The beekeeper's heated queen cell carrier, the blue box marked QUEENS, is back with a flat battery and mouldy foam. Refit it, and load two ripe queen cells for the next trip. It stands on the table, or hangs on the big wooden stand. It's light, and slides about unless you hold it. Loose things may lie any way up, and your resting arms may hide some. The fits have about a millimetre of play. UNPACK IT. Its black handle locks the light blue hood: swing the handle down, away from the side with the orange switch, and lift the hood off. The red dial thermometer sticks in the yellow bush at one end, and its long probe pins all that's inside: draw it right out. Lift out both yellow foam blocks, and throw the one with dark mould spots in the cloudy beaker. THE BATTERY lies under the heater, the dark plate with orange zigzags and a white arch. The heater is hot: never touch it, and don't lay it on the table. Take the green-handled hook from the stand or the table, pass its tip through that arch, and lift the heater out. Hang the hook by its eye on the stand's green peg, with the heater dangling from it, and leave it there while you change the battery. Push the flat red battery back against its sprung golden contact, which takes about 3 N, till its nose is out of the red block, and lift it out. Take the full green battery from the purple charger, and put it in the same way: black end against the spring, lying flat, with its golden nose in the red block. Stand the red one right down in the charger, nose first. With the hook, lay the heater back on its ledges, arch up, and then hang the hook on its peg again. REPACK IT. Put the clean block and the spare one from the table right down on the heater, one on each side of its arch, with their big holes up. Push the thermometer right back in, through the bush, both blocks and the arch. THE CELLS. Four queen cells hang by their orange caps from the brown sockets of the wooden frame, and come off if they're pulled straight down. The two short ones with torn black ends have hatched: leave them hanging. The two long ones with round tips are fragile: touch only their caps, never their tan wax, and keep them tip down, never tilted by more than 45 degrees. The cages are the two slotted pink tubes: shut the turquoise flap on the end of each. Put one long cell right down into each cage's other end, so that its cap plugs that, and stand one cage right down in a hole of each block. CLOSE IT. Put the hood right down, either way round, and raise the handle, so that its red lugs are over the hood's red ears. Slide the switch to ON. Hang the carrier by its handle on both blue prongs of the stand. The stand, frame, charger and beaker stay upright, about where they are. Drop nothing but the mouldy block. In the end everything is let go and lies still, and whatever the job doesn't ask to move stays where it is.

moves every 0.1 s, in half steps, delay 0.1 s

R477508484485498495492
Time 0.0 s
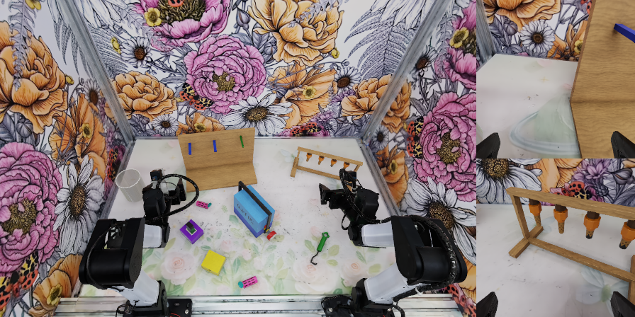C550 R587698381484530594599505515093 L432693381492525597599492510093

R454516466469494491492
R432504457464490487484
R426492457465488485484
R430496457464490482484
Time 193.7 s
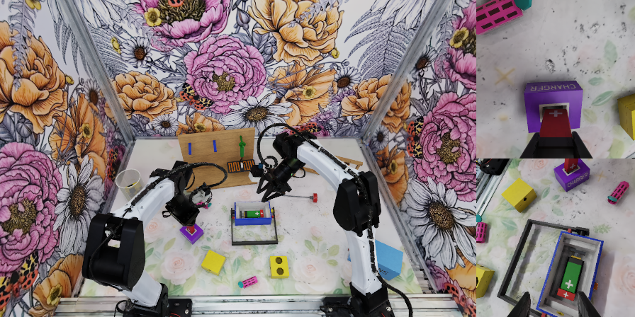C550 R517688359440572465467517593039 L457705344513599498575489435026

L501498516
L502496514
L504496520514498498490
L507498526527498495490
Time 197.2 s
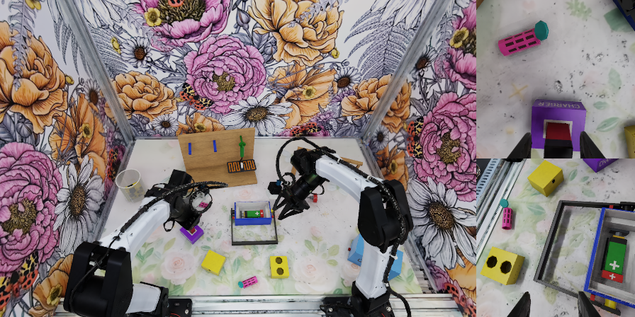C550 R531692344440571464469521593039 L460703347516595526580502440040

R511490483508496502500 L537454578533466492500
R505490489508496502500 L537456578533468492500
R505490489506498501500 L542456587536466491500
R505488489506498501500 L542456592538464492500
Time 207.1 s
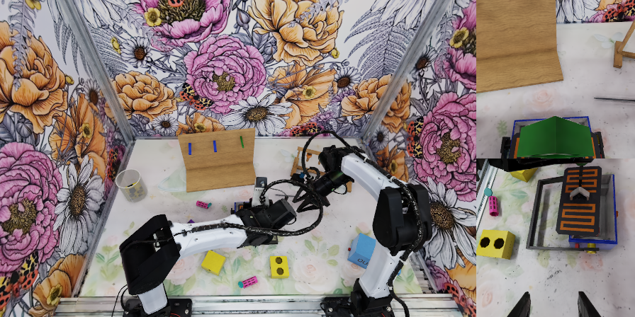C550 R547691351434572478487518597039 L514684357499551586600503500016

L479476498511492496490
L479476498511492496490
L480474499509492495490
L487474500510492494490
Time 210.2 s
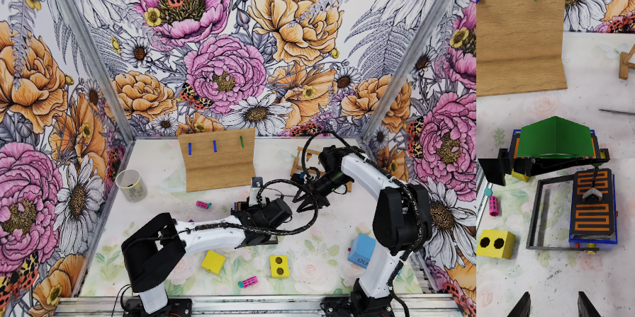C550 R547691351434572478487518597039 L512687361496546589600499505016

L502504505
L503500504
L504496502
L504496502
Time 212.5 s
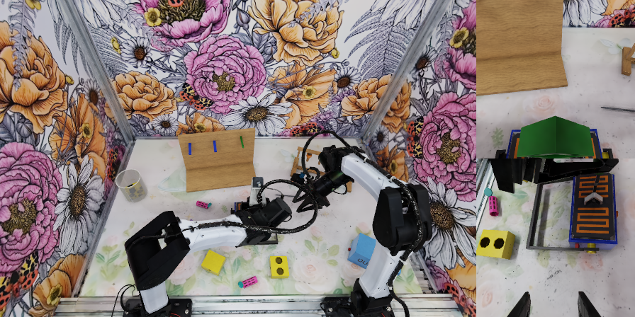C550 R547691351434572478487518597039 L512689362497547588600501504016

L499522497
L497522496
L497514496
L498508499
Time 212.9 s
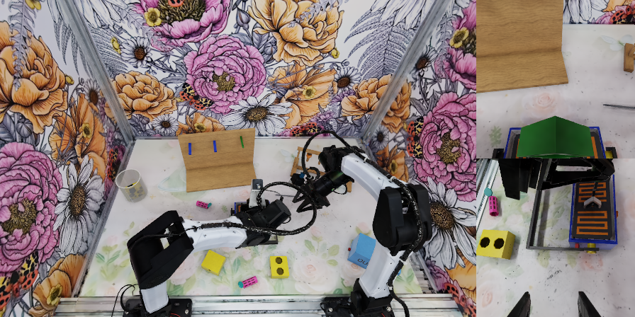C550 R547691351434572478487518597039 L512692362497547588600501504016

L501504498
L501504498
L501506498
L501504498
L501504498
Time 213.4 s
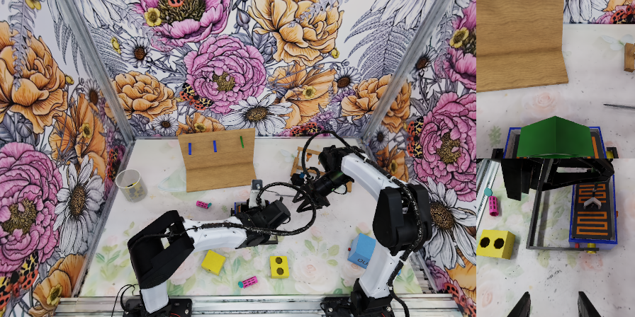C550 R547691351434572478487518597039 L512692362497547588600501504016

hold
hold
hold
hold
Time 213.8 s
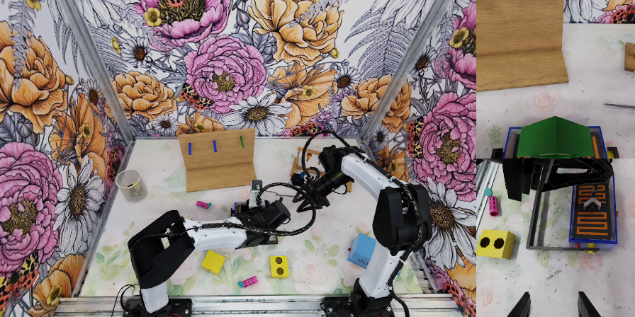C550 R547691351434572478487518597039 L512693362497547588600501504016

L499498497499500502490
L496494498
L496488498
L496484498
L498480499
L498476499
L500468500
L504462502
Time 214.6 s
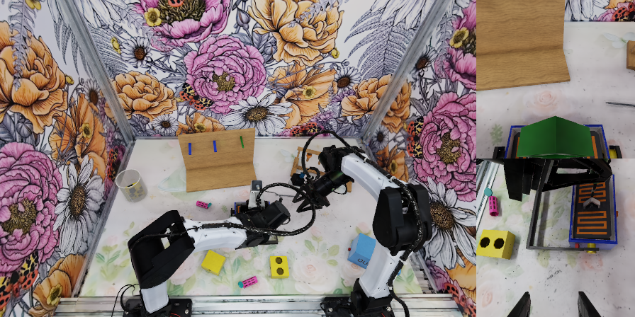C550 R547691351434572478487518597039 L511693362496548588600502504016

L504462502
L502464501
L500468500
L500468500
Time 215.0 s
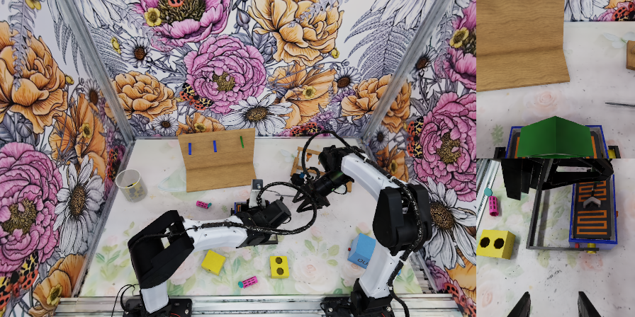C550 R547691351434572478487518597039 L512692362496548587600502504016

L502468501
L500468500
L502470501
L500478500
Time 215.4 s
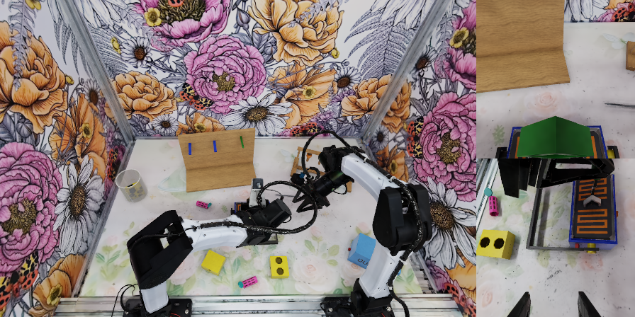C550 R547691351434572478487518597039 L512690362496548587600502504016

L502488501
hold
hold
hold
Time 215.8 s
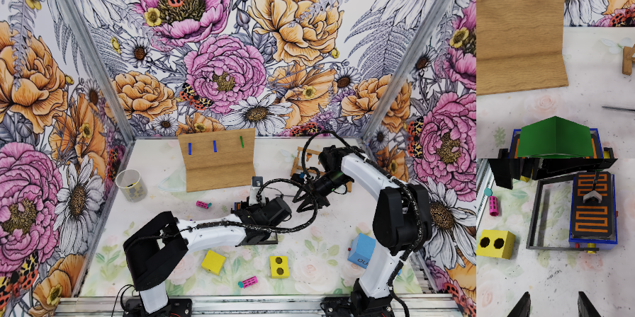C550 R547691351434572478487518597039 L512688362496548588600501504016

hold
L501504498
L502506496501502498490
L502506496
L501506498
L499508497
L498508499
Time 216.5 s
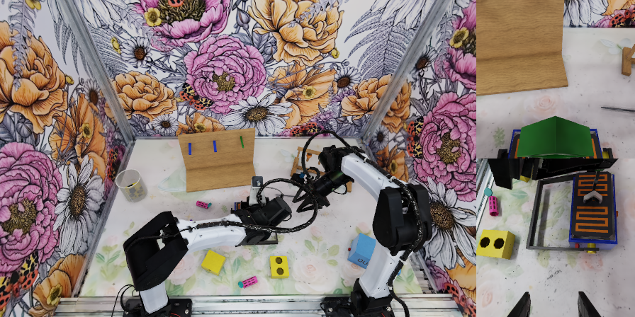C550 R547691351434572478487518597039 L512688362496548588600501504016

L496508498
L496508498
L499512497
L501514498501500498490
L503514499
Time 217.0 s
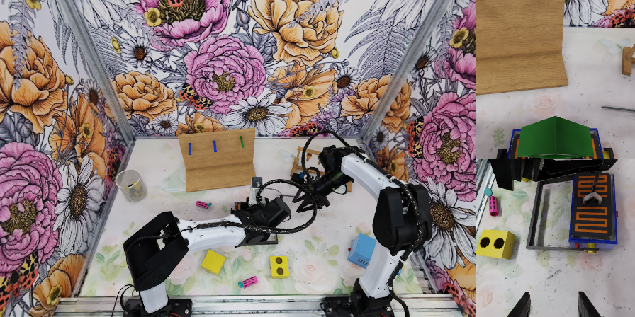C550 R547691351434572478487518597039 L512689362497547588600500504016

L502518501
L500522500
L498528499498500504490
L498526499
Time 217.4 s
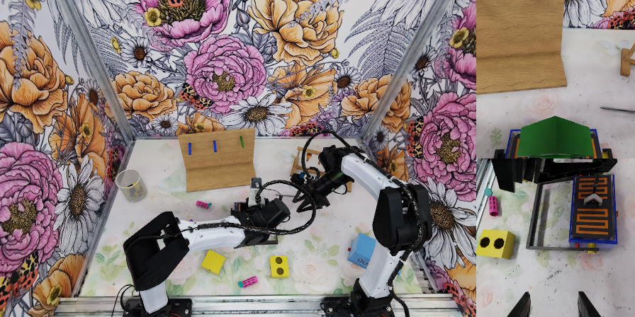C550 R547691351434572478487518597039 L512689362498547588600498504016

L498524499
L500522500
L498522499
L498522499497500505490
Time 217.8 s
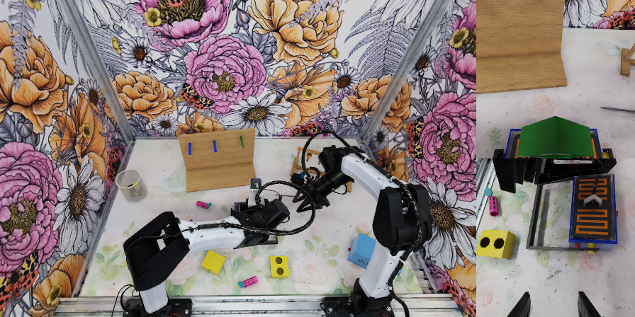C550 R547691351434572478487518597039 L512690362498546589600498504016

L498522499497500505490
L498520499
L500514500
L498508499
hold
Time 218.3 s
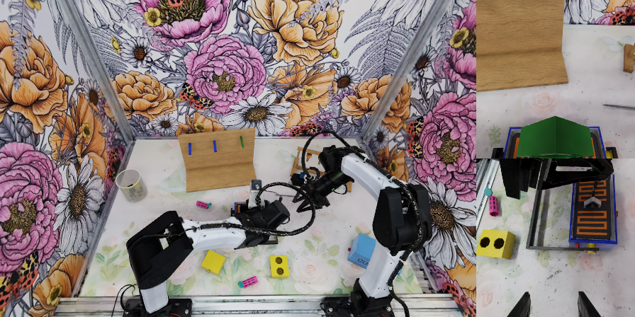C550 R547691351434572478487518597039 L512692362497547588600500504016

hold
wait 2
L499504502
L497510505501498498490
L497516505
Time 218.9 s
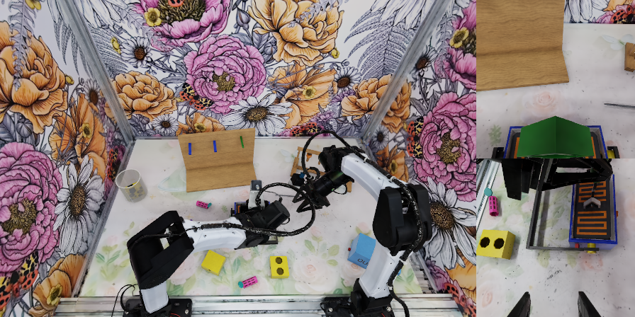C550 R547691351434572478487518597039 L512693362497547588600500504016

L498520504
L499518502
L499516502
L499518502
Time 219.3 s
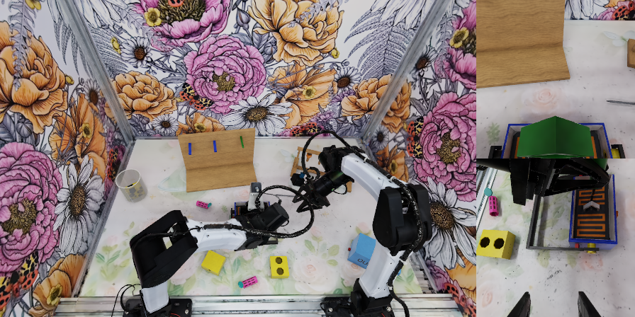C550 R547691351434572478487518597039 L511696362497547588600500504016

L497520501
L498516499
L500508500
L495502502
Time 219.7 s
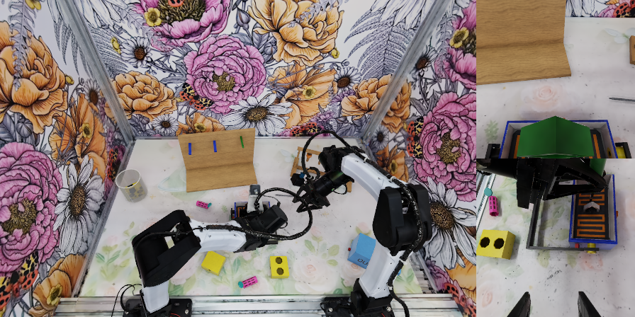C550 R547691351434572478487518597039 L511698362497547588600500504016

L486500502501502498490
L477500502
L472496502
L465498503
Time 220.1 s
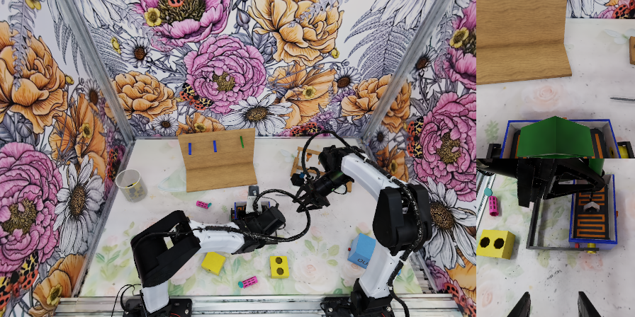C550 R547691351434572478487518597039 L510699361497546589600499503016

L464500500497500501490
L474500498
L485500499
L492500498
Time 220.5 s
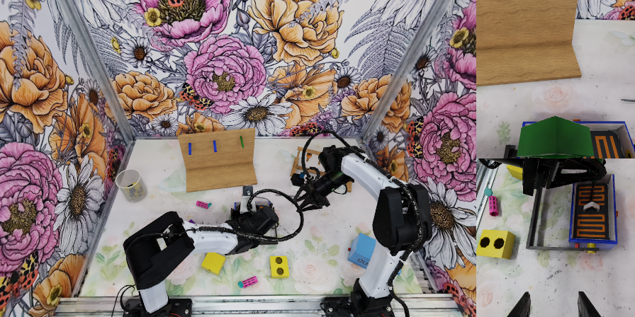C550 R547691351434572478487518597039 L505699362497546589600500504016

L494498499
L488480496494502504490
L486460493492502507490
L497432505495504502490
